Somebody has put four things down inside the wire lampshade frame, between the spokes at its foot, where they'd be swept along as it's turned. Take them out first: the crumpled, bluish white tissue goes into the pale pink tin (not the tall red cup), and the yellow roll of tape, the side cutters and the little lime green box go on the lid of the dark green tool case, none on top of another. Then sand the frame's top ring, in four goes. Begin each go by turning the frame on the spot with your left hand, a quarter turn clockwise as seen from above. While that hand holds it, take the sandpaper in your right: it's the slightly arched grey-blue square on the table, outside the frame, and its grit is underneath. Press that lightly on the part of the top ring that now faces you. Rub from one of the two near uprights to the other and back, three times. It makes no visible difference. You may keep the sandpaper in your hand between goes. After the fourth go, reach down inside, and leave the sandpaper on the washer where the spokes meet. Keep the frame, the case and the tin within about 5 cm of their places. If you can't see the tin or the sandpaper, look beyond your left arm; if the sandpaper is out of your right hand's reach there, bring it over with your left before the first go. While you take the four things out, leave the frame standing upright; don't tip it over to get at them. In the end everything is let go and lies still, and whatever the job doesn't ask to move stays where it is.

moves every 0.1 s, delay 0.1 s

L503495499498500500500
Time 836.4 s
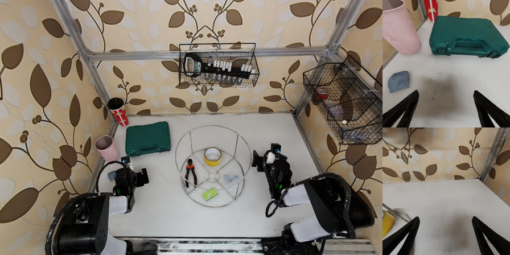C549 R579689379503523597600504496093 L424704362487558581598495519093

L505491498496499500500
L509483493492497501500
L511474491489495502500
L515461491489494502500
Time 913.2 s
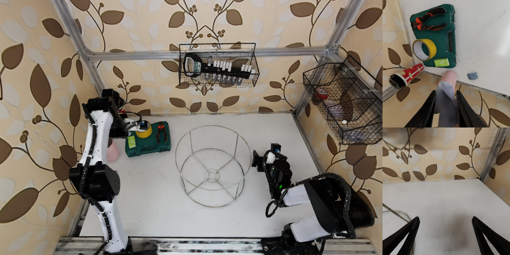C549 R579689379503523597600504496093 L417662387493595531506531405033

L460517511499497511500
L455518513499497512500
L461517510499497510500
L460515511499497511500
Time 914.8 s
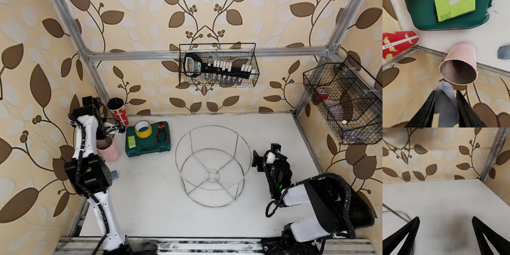C549 R579689379503523597600504496093 L383676397471590532508535407033

L484507502498497504500
L484507502498497504500
L486509499497497504500
L488507498497498504500
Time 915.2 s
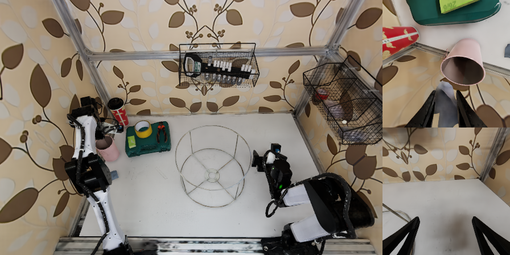C549 R579689379503523597600504496093 L380677398470590532508536407033

L490506498497498504500
L492505498498498504500
L493504499498498504500
L493505498498498504500
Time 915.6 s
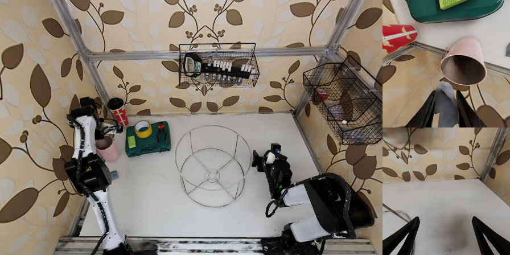C549 R579689379503523597600504496093 L379678398469590532509536407033

L493505497497498503500
L494505498497499503500
L496505498
L498503498
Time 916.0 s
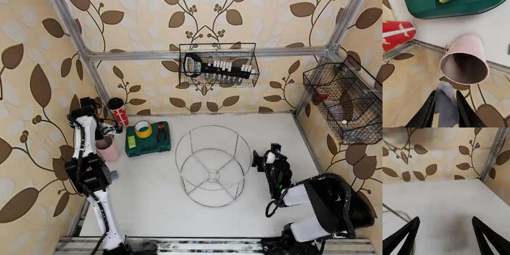C549 R579689379503523597600504496093 L377678398467589531509535407033

hold
hold
hold
L501498500501500499507
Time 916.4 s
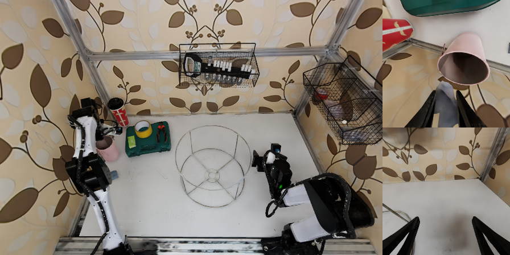C549 R579689379503523597600504496093 L377679398466589529509534406033

hold
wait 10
L503503500499500499500
L505508500
L506515500497500498500
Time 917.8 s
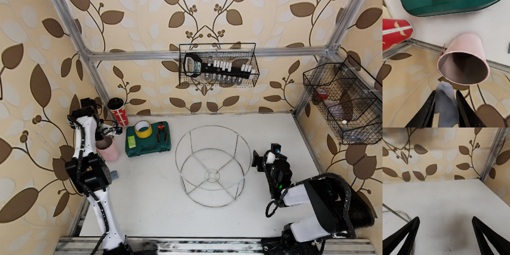C549 R579689379503523597600504496093 L377679398466589529509534406033

L506521501496500497500
L505522504497500497500
L504527505497500497500
L503527505497500498500
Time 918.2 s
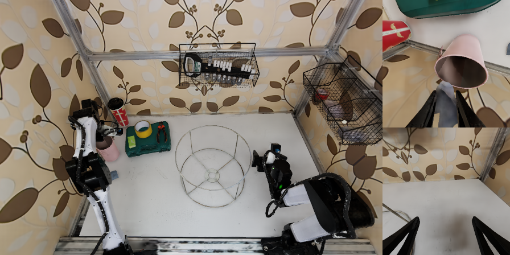C549 R579689379503523597600504496093 L377682397467590528509533406031

L503529503497499498500
L503529502497499499500
L503527502498499499507
L503521503
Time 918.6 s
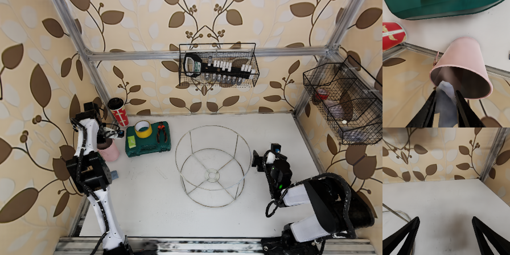C549 R579689379503523597600504496093 L377687398468591527509531405031

L503516503
L503513502499499500500
L504512500
L503509500499499499500
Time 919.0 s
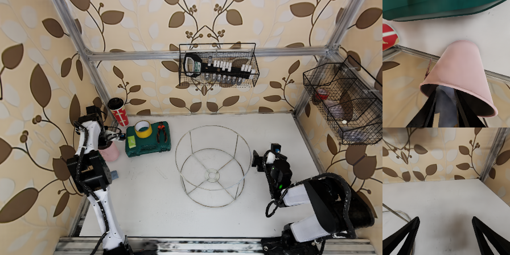C549 R579689379503523597600504496093 L377692397469592525509530405031

L503509499
L503506500
L504505500
L504505500
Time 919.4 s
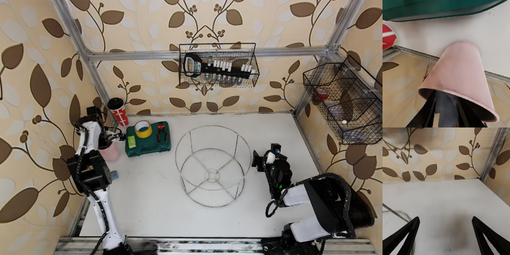C549 R579689379503523597600504496093 L377693397469592525509529405031

L504505500
L504505500
L503505499
L502504499
L501503499
hold
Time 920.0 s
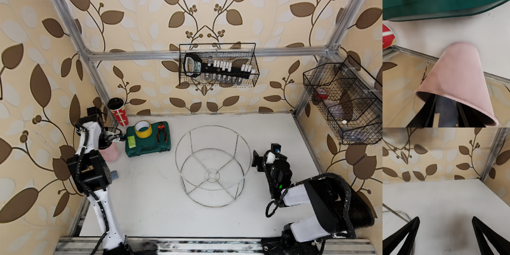C549 R579689379503523597600504496093 L378694397469592525511529405031

hold
L500501500499500500514
L500502500499500500513
L500501500499500501507
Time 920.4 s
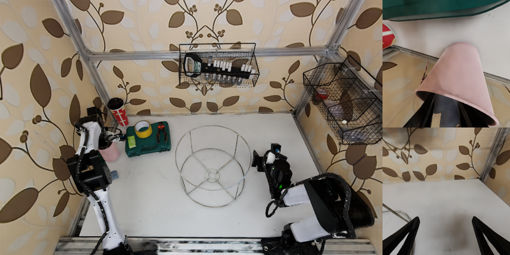C549 R579689379503523597600504496093 L378694397469592525511529405039

hold
hold
hold
hold
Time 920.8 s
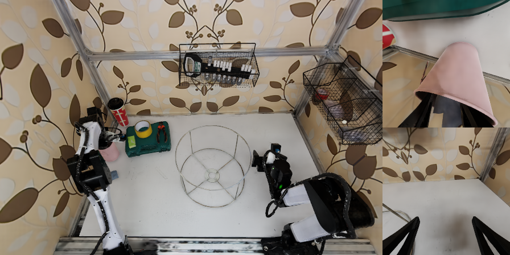C549 R579689379503523597600504496093 L378694397469592524511529405043

hold
hold
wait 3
L499499500500493500500
L499498499500486500500
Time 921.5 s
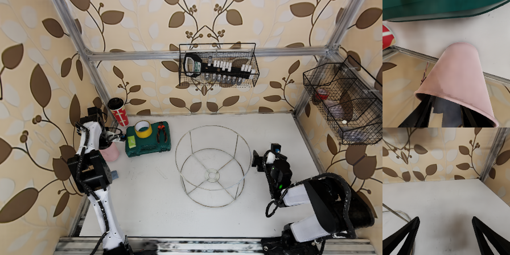C549 R579689379503523597600504496093 L378694397469592524511529405043

L499498498500481500500
L500499494499478499500
L500501492499483499500
L499501492499488499500
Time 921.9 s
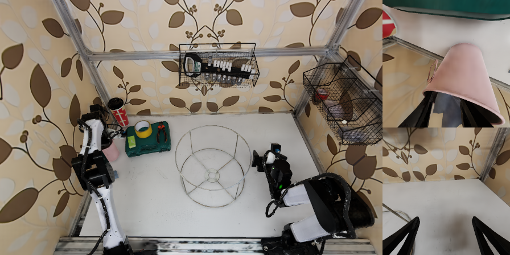C549 R579689379503523597600504496093 L378693399464591520528530409043

L499502492498493499500
L499501494499496500500
L499501497
L499501497
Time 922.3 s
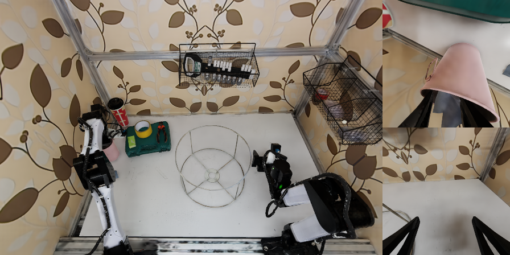C549 R579689379503523597600504496093 L378693397464592517532529410043

L499500498
hold
hold
L500497500
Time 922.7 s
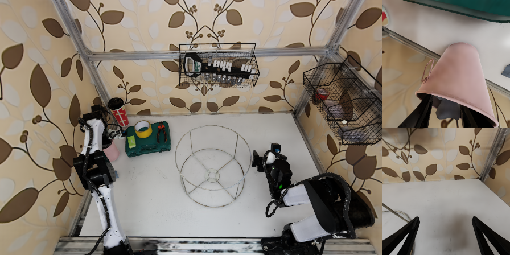C549 R579689379503523597600504496093 L378694397464592515533528410043

L499496501
L499495501
L499495501
L499496501
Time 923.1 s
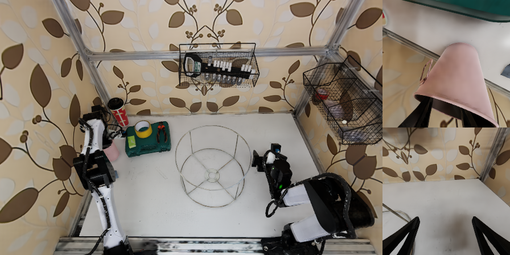C549 R579689379503523597600504496093 L378694397464592515533528410043

L499495501
L500496501
L500496500
L500496500
L500497500
L500496500
L500497500
L500498500
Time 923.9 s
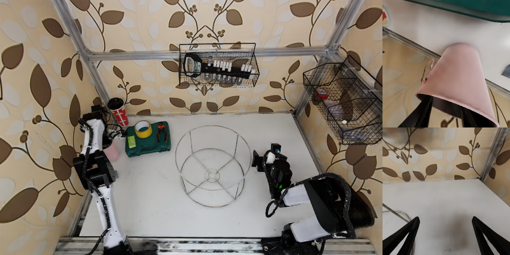C549 R579689379503523597600504496093 L378694397464592516533529410043

hold
hold
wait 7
L500493500
L500486500
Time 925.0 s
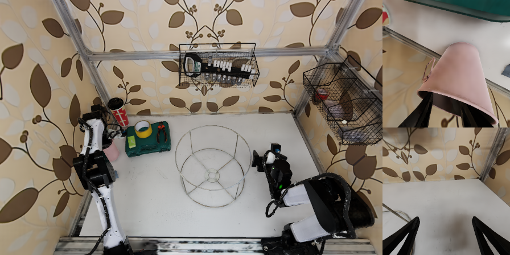C549 R579689379503523597600504496093 L378693397463592516533529410043

L500478501502499500500
L501480500502499500500
L503487496503495499500
L505484495506491498500
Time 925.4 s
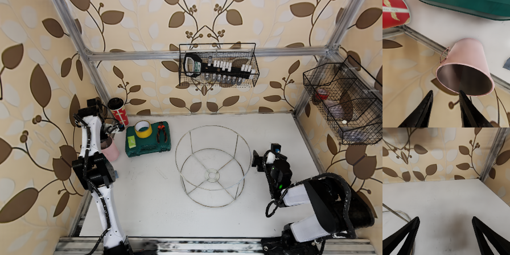C549 R579689379503523597600504496093 L377684398462590521533535412043

L507483492510485495500
L510480492515480494500
L512487491516477492500
L512496492516475490500
